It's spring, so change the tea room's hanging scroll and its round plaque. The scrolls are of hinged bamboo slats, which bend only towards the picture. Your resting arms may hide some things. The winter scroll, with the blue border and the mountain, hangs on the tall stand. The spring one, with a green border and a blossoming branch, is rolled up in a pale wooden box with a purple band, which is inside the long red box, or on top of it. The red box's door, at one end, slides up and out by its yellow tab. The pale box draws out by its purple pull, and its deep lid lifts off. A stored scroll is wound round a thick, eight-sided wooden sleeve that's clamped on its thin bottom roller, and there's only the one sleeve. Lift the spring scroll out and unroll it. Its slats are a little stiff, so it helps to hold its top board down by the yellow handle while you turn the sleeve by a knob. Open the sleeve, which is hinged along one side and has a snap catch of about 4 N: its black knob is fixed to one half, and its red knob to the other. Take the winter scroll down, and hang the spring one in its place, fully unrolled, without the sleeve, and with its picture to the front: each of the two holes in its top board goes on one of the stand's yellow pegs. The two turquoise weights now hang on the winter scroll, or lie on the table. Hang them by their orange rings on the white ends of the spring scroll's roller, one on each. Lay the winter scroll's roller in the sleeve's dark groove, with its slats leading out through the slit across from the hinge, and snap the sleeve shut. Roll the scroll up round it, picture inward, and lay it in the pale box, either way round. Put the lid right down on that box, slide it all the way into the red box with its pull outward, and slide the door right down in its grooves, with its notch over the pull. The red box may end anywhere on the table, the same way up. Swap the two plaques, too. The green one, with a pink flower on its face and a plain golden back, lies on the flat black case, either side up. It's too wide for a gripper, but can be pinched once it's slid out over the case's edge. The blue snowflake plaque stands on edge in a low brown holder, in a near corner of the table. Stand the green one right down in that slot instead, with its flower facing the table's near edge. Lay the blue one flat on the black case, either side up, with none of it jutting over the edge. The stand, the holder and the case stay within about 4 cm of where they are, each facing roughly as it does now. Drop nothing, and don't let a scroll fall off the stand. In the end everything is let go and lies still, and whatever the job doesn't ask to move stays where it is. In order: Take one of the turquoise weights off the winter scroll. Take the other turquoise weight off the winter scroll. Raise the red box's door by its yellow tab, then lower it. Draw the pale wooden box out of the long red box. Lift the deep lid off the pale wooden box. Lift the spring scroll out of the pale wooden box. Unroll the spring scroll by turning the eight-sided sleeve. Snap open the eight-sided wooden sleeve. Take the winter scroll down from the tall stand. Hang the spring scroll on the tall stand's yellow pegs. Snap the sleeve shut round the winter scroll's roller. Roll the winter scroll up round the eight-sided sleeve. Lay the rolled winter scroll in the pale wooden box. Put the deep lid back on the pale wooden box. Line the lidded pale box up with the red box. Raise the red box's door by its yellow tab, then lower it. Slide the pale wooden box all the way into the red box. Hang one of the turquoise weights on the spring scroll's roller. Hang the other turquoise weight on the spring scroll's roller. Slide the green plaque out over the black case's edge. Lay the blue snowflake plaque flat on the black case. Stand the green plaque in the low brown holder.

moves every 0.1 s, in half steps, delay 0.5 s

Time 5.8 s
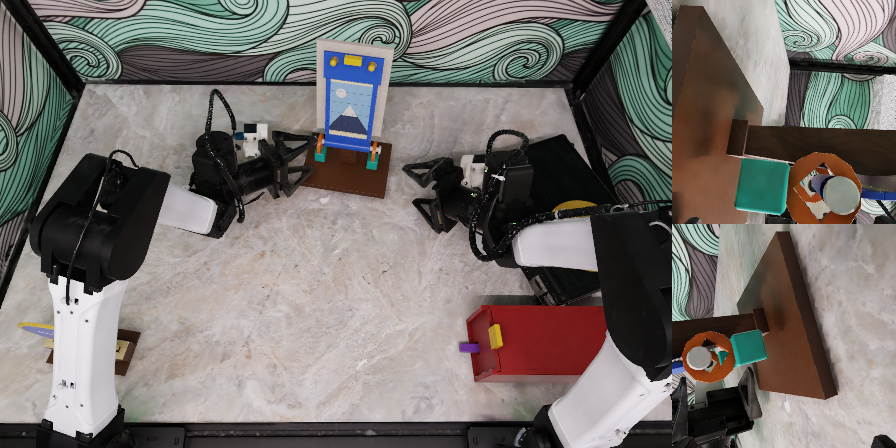C562 R533660358437545563533589469077 L491660374585512551508401509078

L504502509506496493500
L501504506
L497508505
L497508505
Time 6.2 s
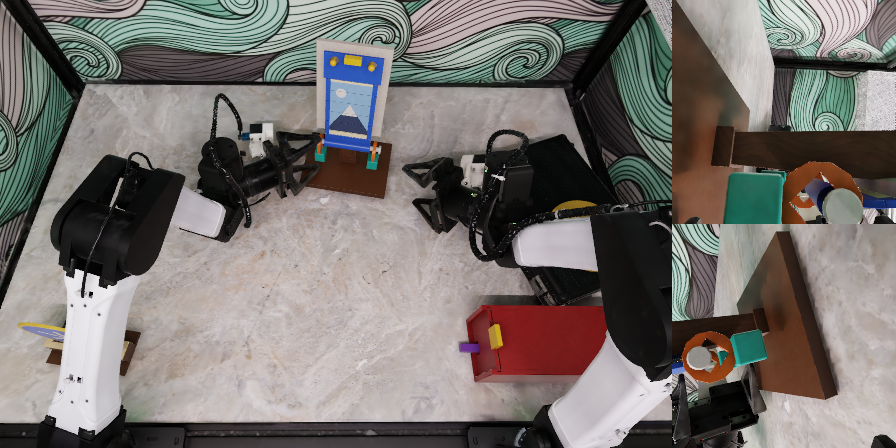C562 R533660358437545563533589469077 L493659375586505550503400505077

L497508505498496500460
L497508505498496502460
L497504505500496500460
L497502505500496500460
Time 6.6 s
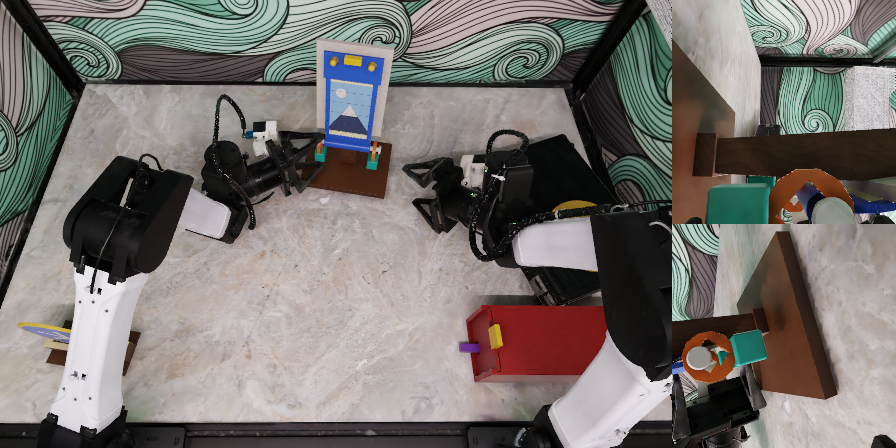C562 R533660358437545563533589469077 L494658376587500550499400501077

L497502505500496500460
L497502505
L497502505
L497502505
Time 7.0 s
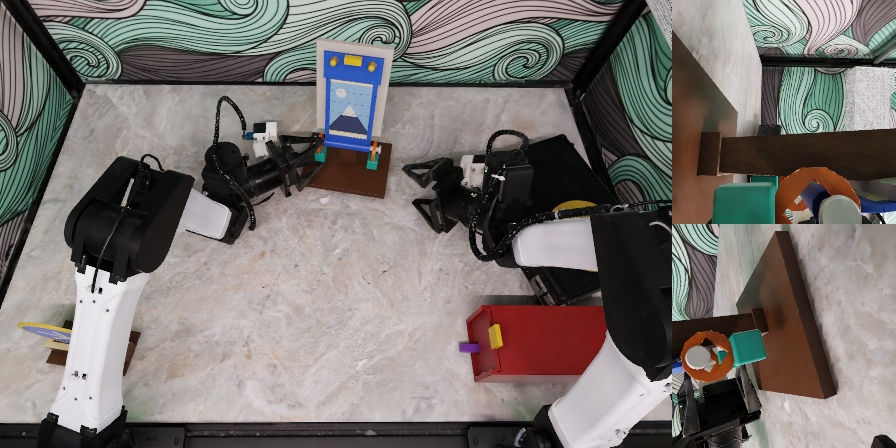C562 R533660358437545563533589468077 L494659376587500550499400501059

L497502504
L497502504
L497502504
L497502504
L497502504
L497502504
L497502504
L497502504
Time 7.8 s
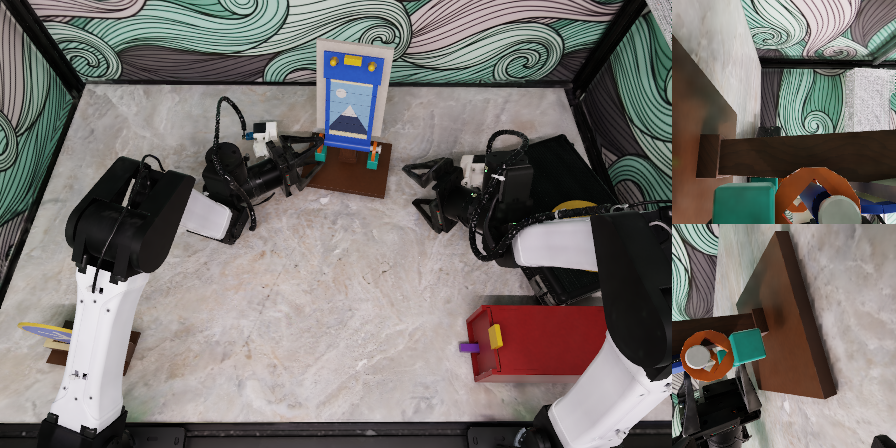C562 R533660358437545563533589468077 L495659376586499551499400501059

L498502502
L500504502
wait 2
L494514501501498515490
L489524502504498527490
L489506504504498538490
L487484501501498543490
L488484499497498534490
L488488498497498524490
L491484496501498513490
L493480496501500506490
L493480496
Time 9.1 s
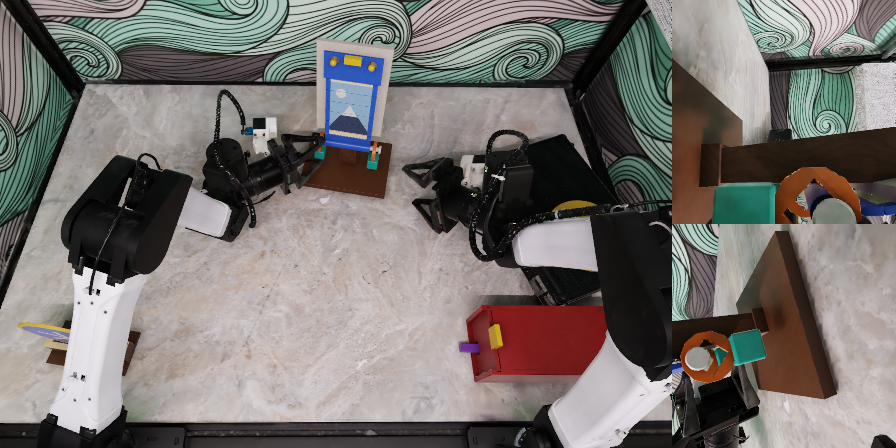C562 R533660358437545563533589468077 L495658377586507551511401495059

L493480496
L495480497
L495480497
L495482497
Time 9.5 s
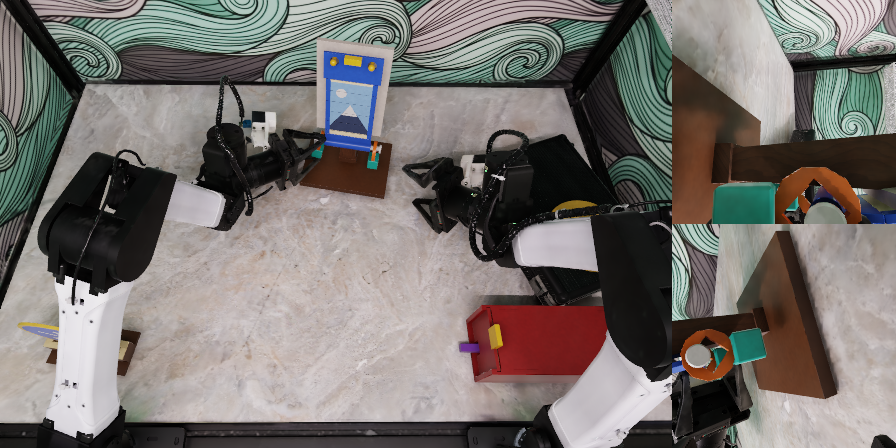C562 R533660358437545563533589469077 L494658377584515552519402497059

L495482497
L496482497506502499490
L498482498506502499490
L503482496507504497490
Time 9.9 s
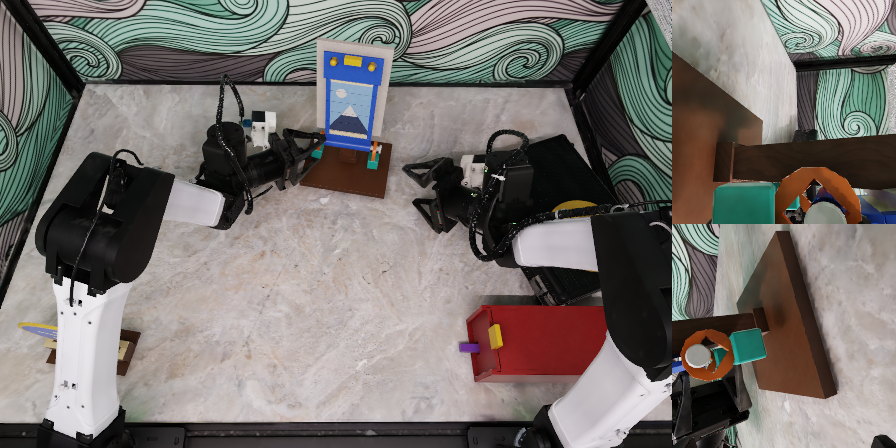C562 R533660358437545563533589469077 L494658377584517551521402499059

L505482495507504497490
L507484497505504497490
L505484497505504497490
L504486499505502497490
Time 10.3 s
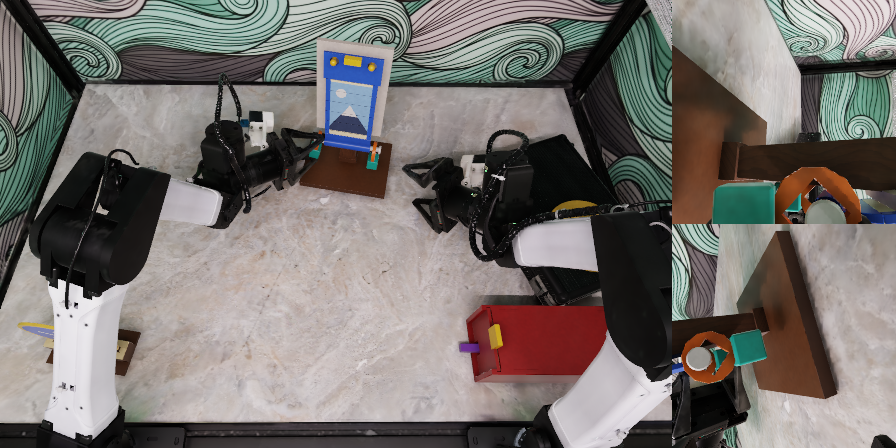C562 R533660358437545563533589469077 L492658377583519553522402500059

L504488499
L505492497
L505492497
L504494499
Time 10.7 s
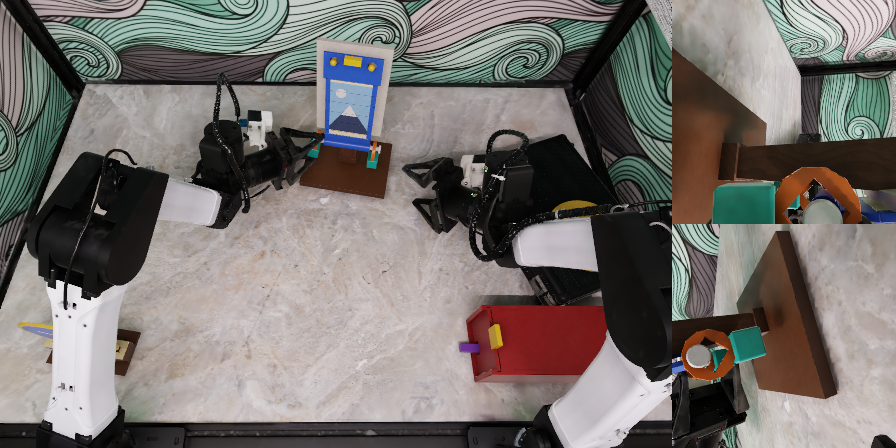C562 R533660358437545563533589469077 L492658377583518553522402499059

L504494499
L504496499
L504496501
L502496500
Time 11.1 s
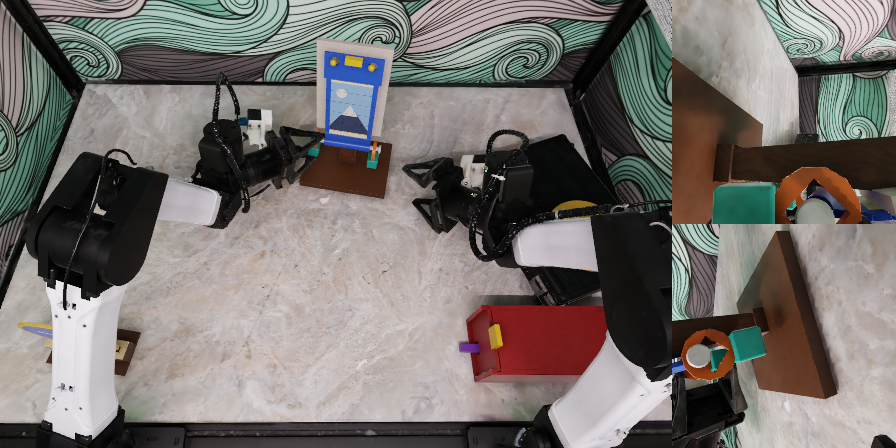C562 R533660358437545563533589469077 L492657377583517553522402498059

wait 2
L498498502
L491498502
L487498503
L483498505
L476498505
L474500507
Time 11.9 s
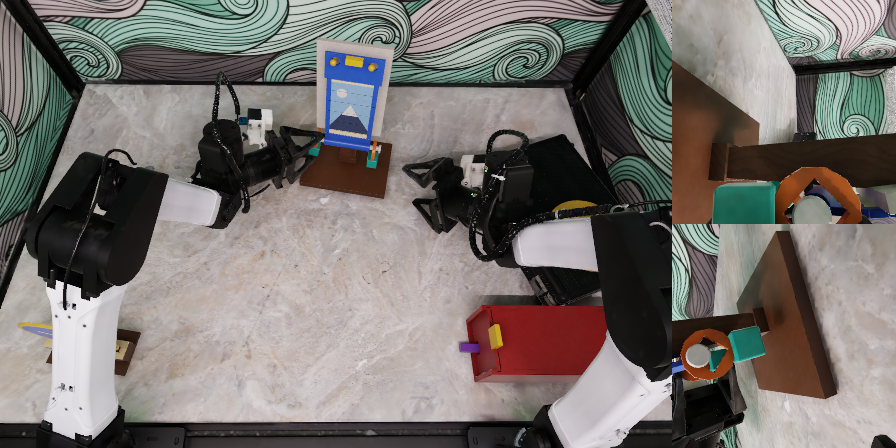C562 R533660358437545563533589469077 L492656377583517553521402498059

L472502506
L472504506
L478506506
L483508503
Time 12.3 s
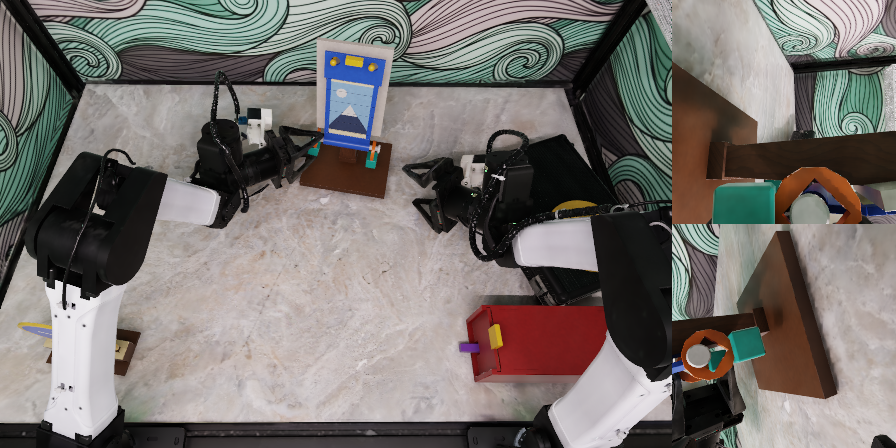C562 R533660358437545563533589469077 L492656377584516552520402497059

L487508501
L489508502
L489508502
L489508502
